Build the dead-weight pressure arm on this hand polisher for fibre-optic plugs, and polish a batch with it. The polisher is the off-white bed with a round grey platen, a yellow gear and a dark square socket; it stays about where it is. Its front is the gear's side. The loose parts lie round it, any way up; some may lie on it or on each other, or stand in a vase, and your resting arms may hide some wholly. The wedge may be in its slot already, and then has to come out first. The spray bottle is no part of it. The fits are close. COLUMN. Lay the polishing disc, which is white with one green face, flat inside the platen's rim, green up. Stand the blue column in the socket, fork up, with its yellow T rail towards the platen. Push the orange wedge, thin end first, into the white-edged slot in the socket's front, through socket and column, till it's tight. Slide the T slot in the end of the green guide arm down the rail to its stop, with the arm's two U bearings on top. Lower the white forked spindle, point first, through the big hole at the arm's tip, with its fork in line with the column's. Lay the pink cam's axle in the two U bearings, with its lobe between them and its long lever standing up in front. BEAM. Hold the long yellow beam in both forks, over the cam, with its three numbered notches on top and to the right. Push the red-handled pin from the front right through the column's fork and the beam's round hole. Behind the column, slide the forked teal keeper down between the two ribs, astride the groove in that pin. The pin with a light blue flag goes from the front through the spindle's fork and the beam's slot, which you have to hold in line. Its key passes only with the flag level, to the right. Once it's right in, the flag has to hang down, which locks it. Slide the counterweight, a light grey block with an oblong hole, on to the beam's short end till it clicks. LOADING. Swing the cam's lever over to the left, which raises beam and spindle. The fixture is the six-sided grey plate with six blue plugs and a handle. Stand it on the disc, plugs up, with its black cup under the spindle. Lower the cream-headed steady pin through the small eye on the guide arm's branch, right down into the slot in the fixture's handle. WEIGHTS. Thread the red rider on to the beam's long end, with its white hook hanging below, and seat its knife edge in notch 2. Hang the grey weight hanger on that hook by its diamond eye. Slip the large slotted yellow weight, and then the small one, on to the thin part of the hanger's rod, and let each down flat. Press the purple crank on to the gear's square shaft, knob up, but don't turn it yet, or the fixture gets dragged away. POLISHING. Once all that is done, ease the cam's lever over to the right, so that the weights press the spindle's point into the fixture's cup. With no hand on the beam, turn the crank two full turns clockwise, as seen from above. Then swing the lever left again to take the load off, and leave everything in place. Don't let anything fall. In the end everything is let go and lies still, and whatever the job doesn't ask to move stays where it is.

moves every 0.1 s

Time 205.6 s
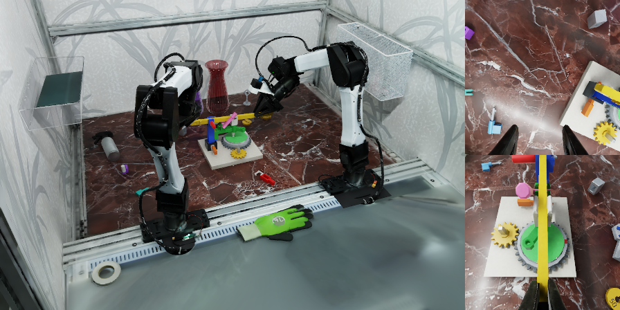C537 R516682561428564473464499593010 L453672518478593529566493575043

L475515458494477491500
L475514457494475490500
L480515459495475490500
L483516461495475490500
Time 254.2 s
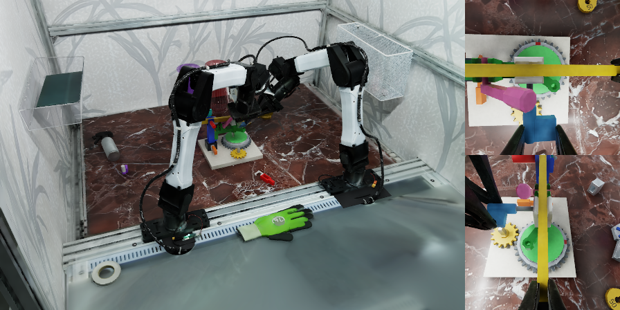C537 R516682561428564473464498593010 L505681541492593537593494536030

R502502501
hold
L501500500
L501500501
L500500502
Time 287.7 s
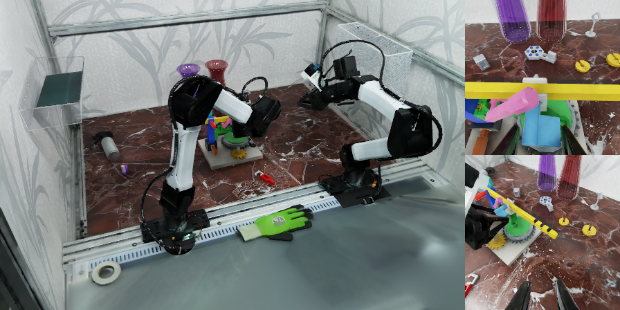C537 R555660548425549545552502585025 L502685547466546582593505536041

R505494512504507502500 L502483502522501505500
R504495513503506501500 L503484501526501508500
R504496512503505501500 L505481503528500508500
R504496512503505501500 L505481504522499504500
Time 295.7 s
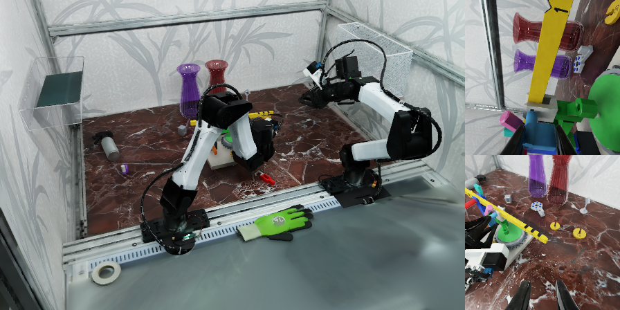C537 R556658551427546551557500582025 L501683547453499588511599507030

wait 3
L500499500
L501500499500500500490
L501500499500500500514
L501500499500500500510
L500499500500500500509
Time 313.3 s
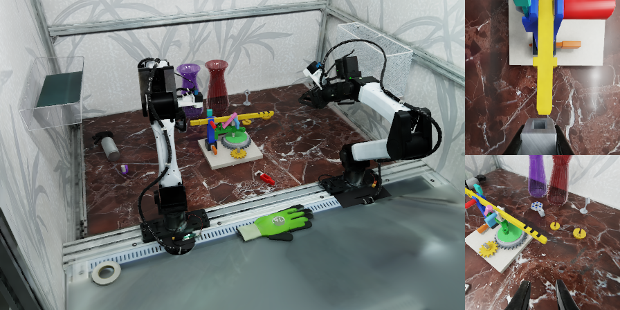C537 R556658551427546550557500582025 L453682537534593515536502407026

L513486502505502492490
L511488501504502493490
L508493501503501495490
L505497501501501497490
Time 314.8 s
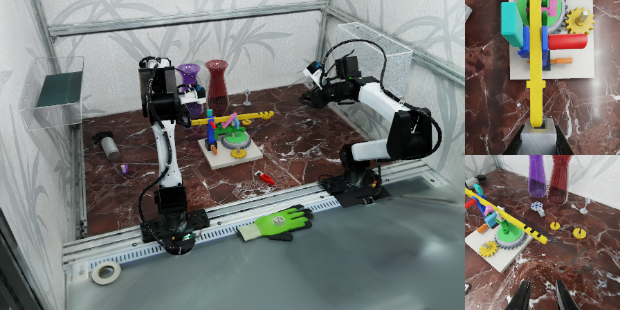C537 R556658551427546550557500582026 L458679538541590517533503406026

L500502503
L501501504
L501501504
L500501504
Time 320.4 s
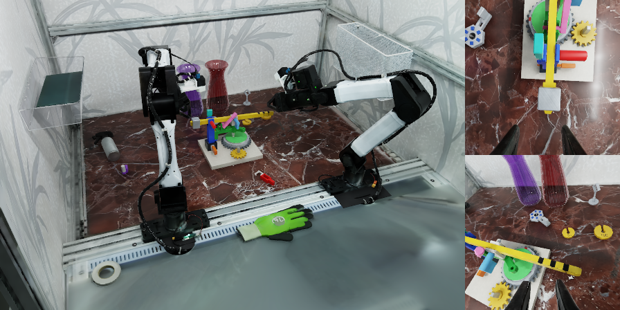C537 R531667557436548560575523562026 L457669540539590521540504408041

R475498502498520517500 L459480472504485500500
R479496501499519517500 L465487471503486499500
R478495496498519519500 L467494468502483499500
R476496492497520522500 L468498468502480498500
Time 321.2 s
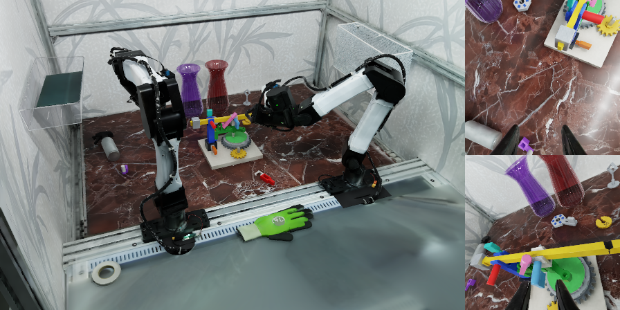C537 R510671544439533572575553539026 L436658522525584548574515435041

R486497489496519527500 L477502470507474499500
R485499499496517525500 L477505470507473498500
R491496506498514519500 L479507471507473499500
R495490506499510514500 L480507472508473499500
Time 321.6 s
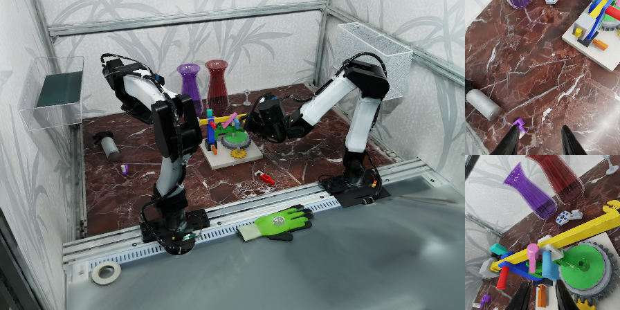C537 R506675541443526578570566528026 L431658512512579560588520457041

R498483505500507511500 L481510473508473498500
R498486503501505508500 L481512473508473498500
R499490502501504505500 L481515474509473497500
R500492502501504504500 L482516474510474497500
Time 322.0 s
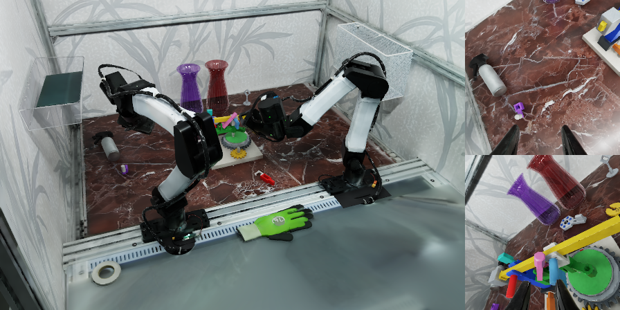C537 R506672542444522580566571526026 L427660503496572569596521484041

R499495501501503503500 L482519474510474496500
R499498500 L483521475511474496500
L485525478510477494500
L487526481509480494500
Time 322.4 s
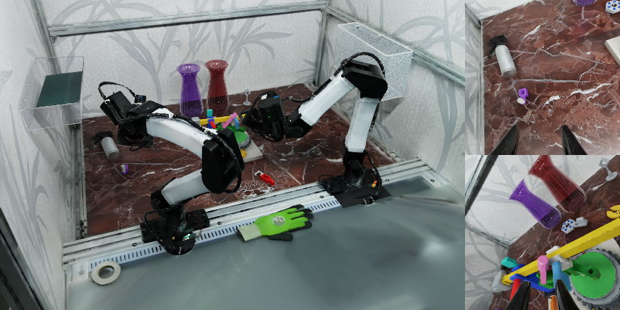C537 R505671542446520582565572525026 L424665495480565574598517511042

L489523484508484494500
L491517490506490496500
L493516492505493496500
L495515494505494496500
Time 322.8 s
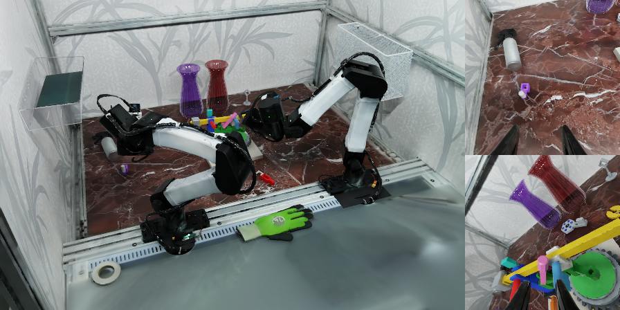C537 R506671542446520582565572525026 L423669492476561576597511522042

L496518493504494495500
L497517493504495496500
L496516493503495496500
L496516493503495496500
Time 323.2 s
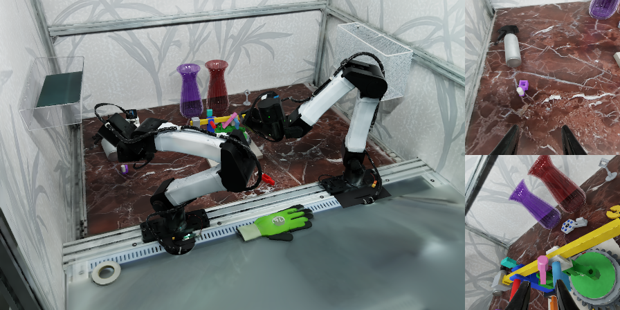C537 R505671542446520582565572525026 L422672490476558578596504527042

L497515494502496497500
L497515494502496497500
L498513495501497499500
L497511496
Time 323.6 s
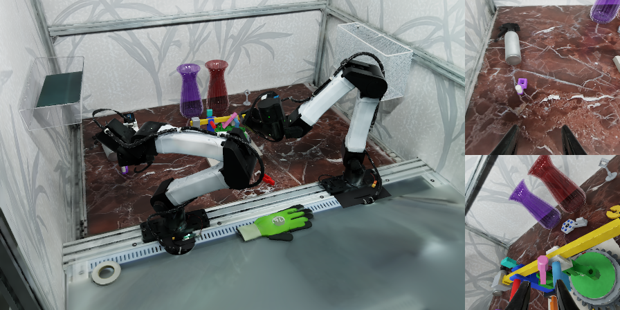C537 R505671542446520582565572525026 L422674489476557579596500529042

L498510497
L497510496
L497510496
L497510496
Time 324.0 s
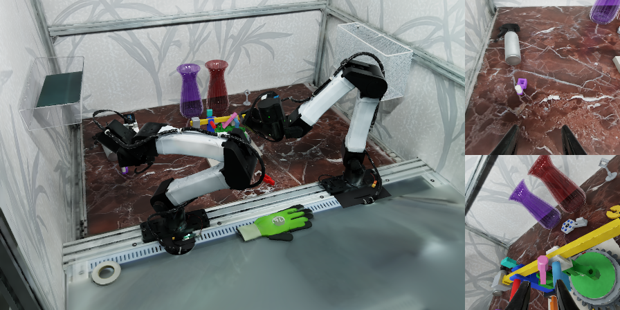C537 R505671542446520582565572525026 L422674489476556579596500530042

L497508497
L497505497
L497503498
L498502498
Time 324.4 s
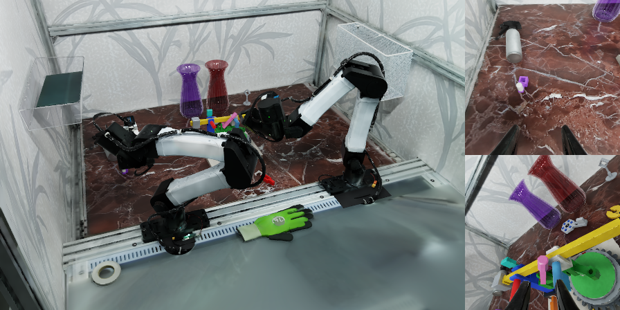C537 R505671542446520582565572525026 L422676489475556579595500530042

hold
hold
R497501506
R493502512
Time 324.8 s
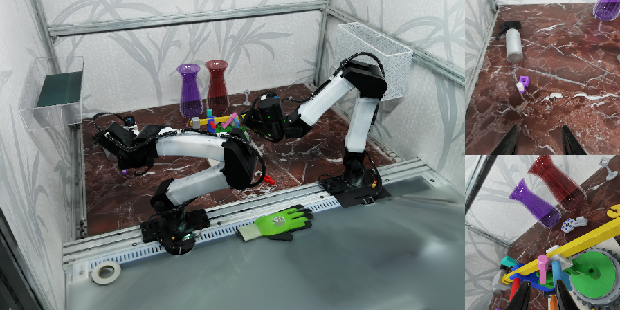C537 R505672542445521581565572525026 L422676489474557578595501530042

R494501512
R493500514
R494498514
R493498515
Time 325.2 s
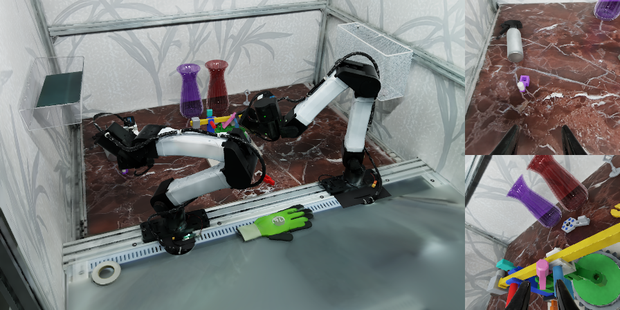C537 R502673545445522581565571525026 L422676488474557578595501531042

R496498511
R496497510
R496497510
R497497510
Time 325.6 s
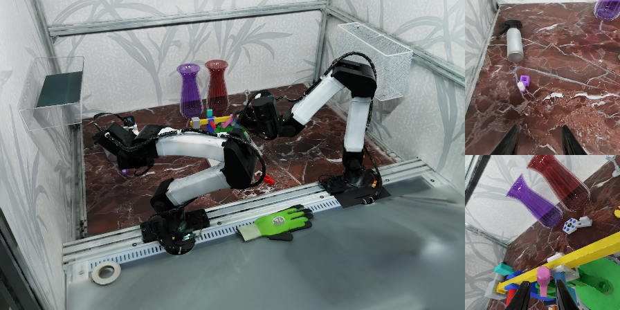C537 R501673547445522580565572525026 L422676488474557578595501531042

R497498510
R497498510
R497498510501501500500
R499497509
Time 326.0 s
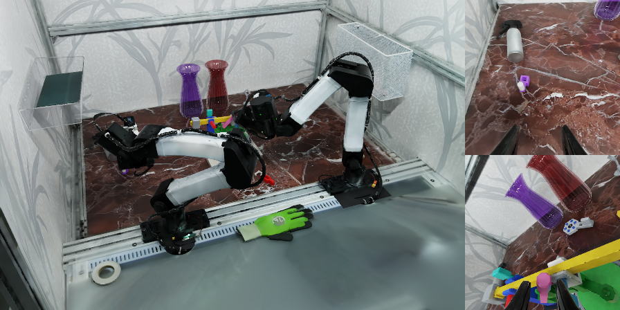C537 R499674549445522580565571525026 L422676488474557578595501531042

R500497507
R501497506
R502498505
R502498505
R502498505
R502498505
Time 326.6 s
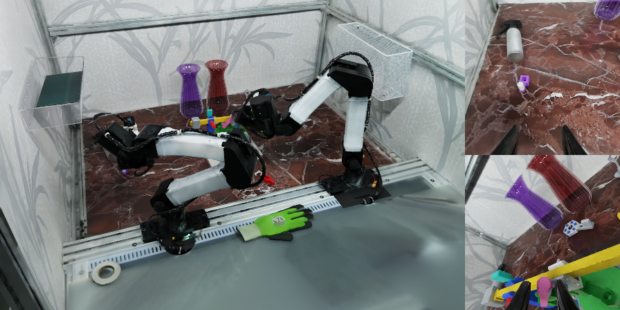C537 R499673550445522581565571525026 L422676488474557578595501531042

R501498503
hold
hold
hold
R500500500500500500495
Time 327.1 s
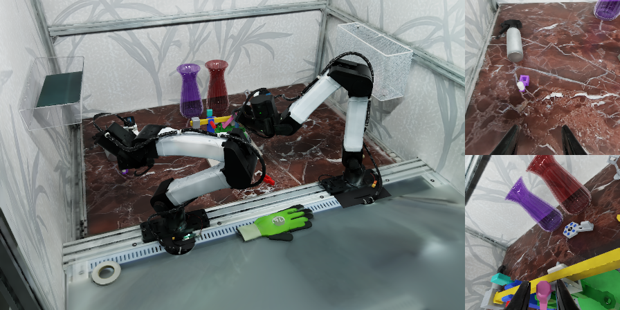C537 R499673550445521581565571525025 L422676488474557578595501531042

R500500500500500500495
R500500500500499500494
R500500500500499500494
R500500500500500500494
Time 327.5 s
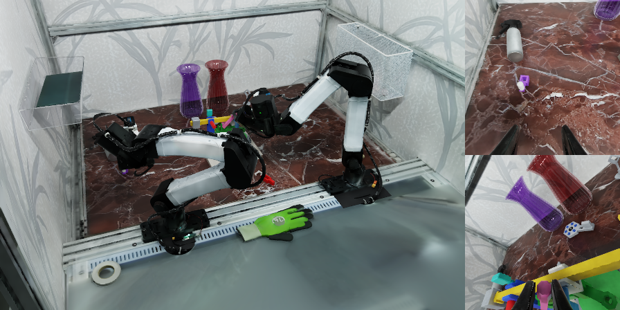C537 R499673550445521581565571526017 L422676488474557578595501531042

R500500500500500500494
R500500500500500500494
R501500500500500500495
R500500500500500500495
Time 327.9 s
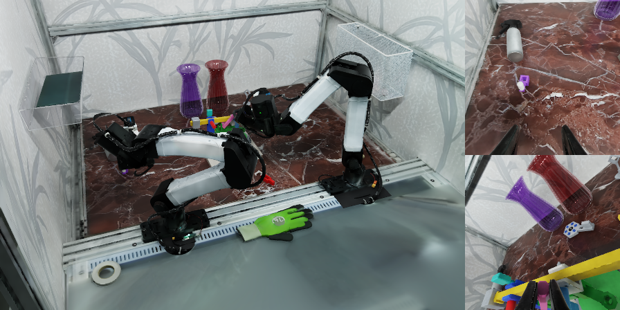C537 R499673550445521581565571526014 L422676488474557578595501531042

R500500500500500500495
R500500500500500500507
hold
hold
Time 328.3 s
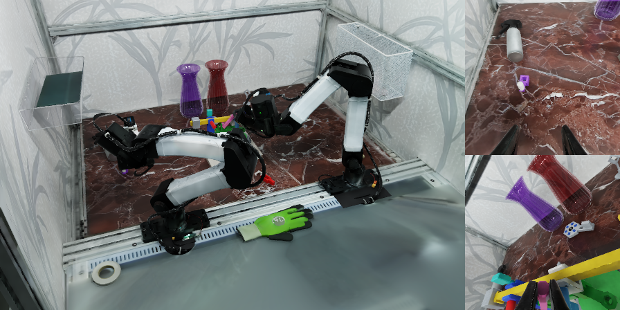C537 R499673550445521581565571526014 L422676488474557578595501531042

hold
R497497498503500493500
R493494496506500486500
R491492494508501479500
R491492495509502476500
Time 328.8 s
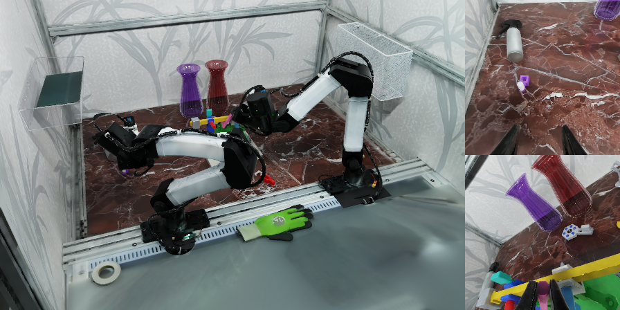C537 R497671550447524582573561529014 L422676488474557578595501531042

R491493494510502475500
R491494494510502475500
R491495494510502474500
R491495494510502474500
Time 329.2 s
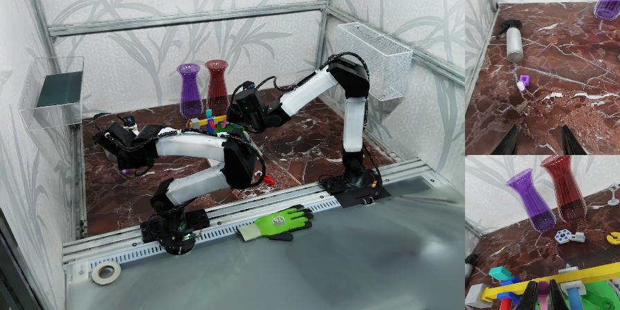C537 R493669549454528584586538534014 L422676488474557578595501531042

R490496494511502474500
R490497494511501475500
R490498494511501475500
R490499493510501475500
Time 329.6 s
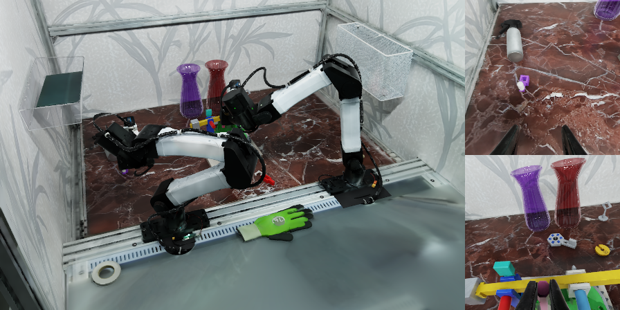C537 R490668547461530587592515536014 L422676488474557578595501531042

R490500493510502474500
R490501493510502474500
R491502493511502474500
R491502493511501475500
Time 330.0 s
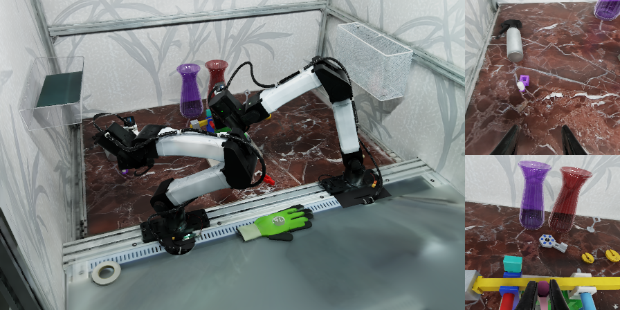C537 R485668545470530590592484536014 L422676488474557578595501531042

R491503493511501475500
R491504493511501475500
R492505493511502475500
R492505494511502475500
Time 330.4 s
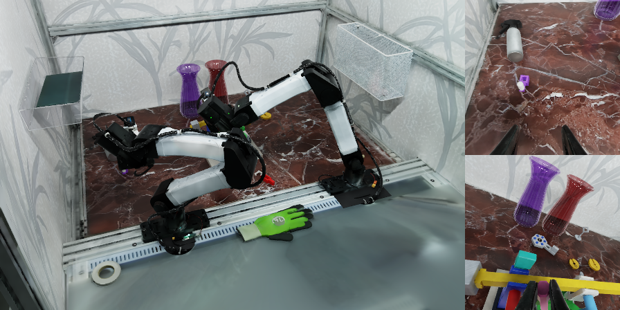C537 R480670544477527593585458533014 L422676488474557578595501531042

R496504495508502482500
R497504495507501483500
R497504496507501484500
R496504495508501483500
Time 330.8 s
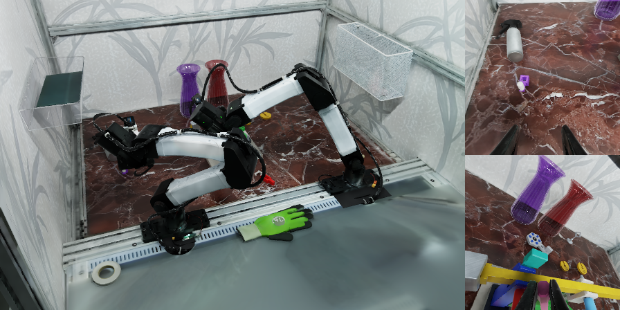C537 R478671543481525595576443531014 L422676488474557578595501531042

R497505495508502483500
R497505495508502483500
R497505495508501482500
R499504496507501487500
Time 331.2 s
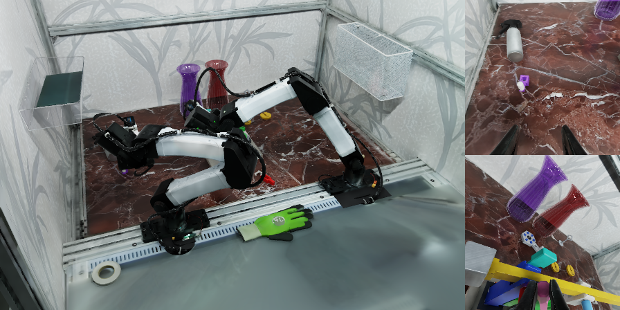C537 R476673542485522596568431526014 L422676488474557578595501531042

R500503496505500490500
R501503497503500493500
R501503497503500494500
R500503497503501495500
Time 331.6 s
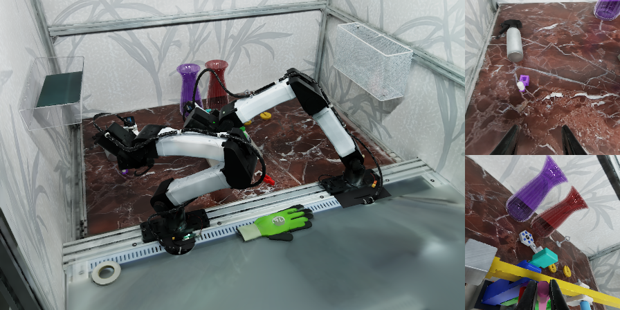C537 R476673542486521597565429525014 L422676488474557578595501531042

R500503497503501495500
R501502497502500496500
R501502498
R501501498
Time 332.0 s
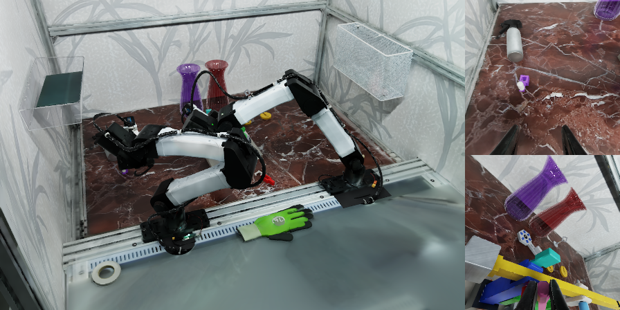C537 R476673542487519597562426523014 L422676488474557578595501531042

R501501499
hold
hold
hold
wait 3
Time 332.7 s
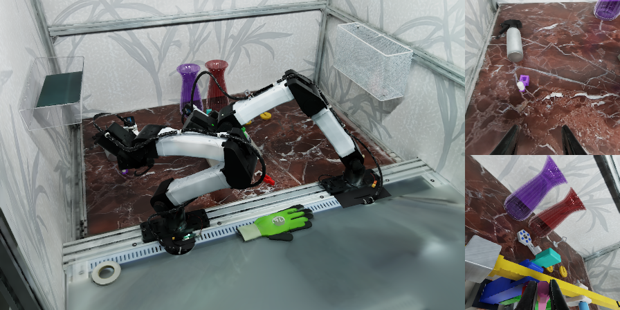C537 R476673541487519597563425523014 L422676488474557578595501531042

hold
hold
hold
R501500500499500500514
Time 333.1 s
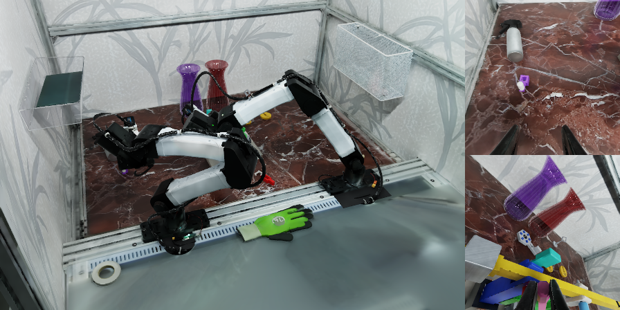C537 R476673541487519597563425523016 L422676488474557578595501531042

R501500500499500500507
hold
hold
R500498500
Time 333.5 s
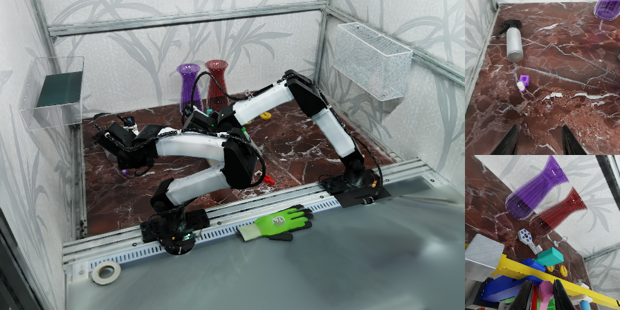C537 R476674541486520597562425524021 L422676488474557578595501531042

R500498500
R500498500
R500496495
R500495489
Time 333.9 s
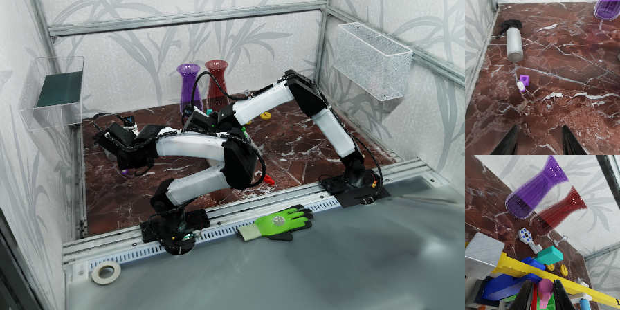C537 R477674541487520597562425524021 L422676488474557578595501531042

R501494485
R501495482
R503494486499501501500
R505492491498503502500
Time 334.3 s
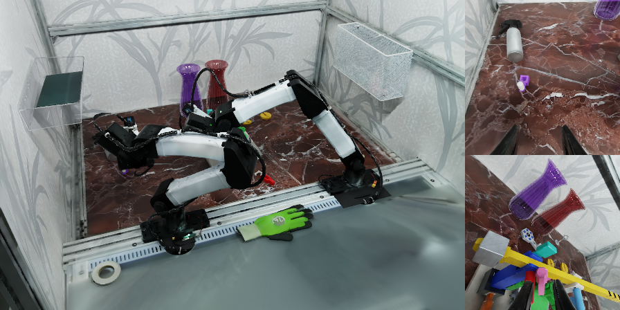C537 R477670535485522597564427526021 L422676488474557578595501531042

R507487508495504506500
R507482522492505509500
R508481529490505510500
R508468536489505514515
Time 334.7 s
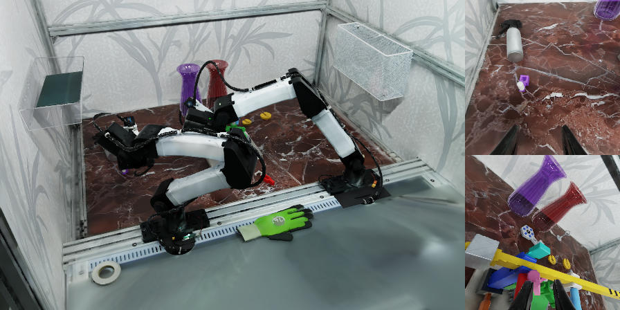C537 R478668539488528595568432529024 L422676488474557578595501531042

R508456537490504517515
R506452534490502519508
R504453532491501519500
R503455532492499519500
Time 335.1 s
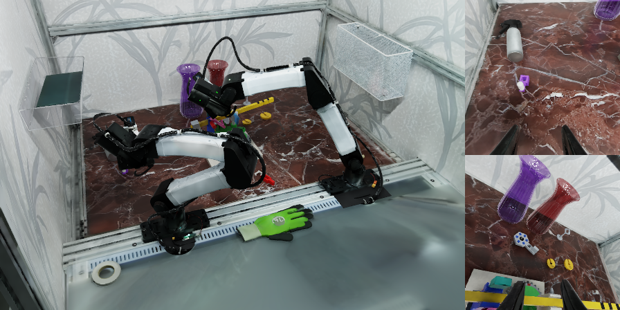C537 R482658549488535593577445531035 L422676488474557578595501531042

R503457532493499518500
R500466522495498514500
R500469525495496513500
R499471530494493513500
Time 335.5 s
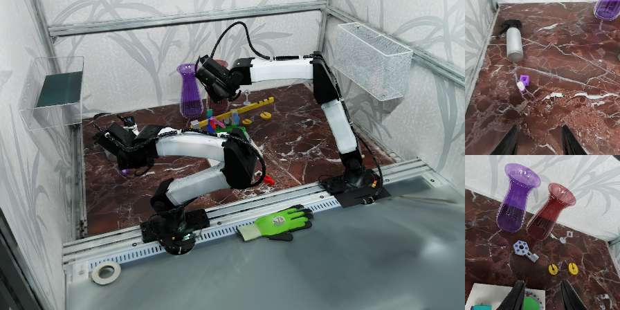C537 R484650558483542589584458535035 L422676488474557578595501531042

R501468537493492515500
R501475545492489514500
R497486544492484511500
R491495535493483508500
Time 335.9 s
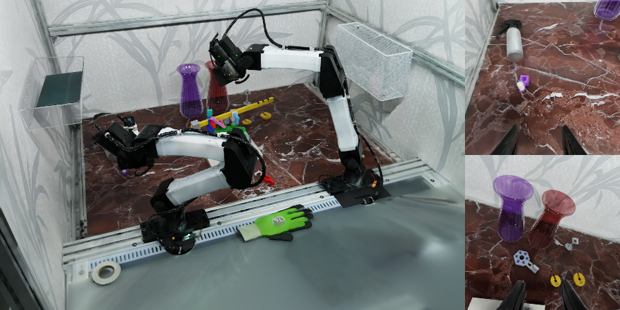C537 R487645573474549583585471543035 L422676488474557578595501531042

R486506531494479505500 L507494512501507500500
R483512528494477504500 L514490523501513501500
R484511523496478503500 L514488525501513501500
R486514523497478503500 L513482526502512503500
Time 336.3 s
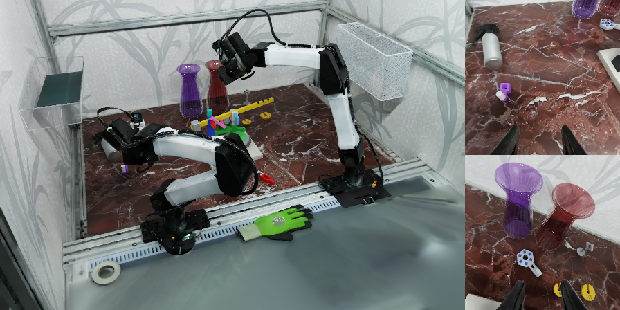C537 R487652582461557573577477559035 L428676494487557581599499516042

R485520522497477503500 L512477527503511504500
R485521518498479502500 L511477525504510504500
R486526519498478502500 L514477526504511503500
R486532518498477502500 L516476526505511503500
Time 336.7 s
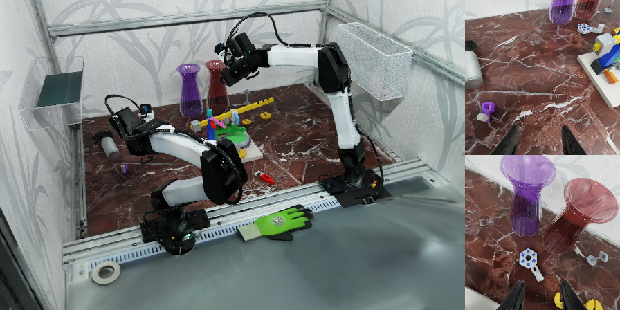C537 R487659587450561561566481572035 L435672502500555583600499500042

R488534516498478501500 L517476526505511503500
R491537516498478502500 L520474525506510503500
R492536514499477503500 L522474525506510503500
R493533512499478504500 L522474523506510502500
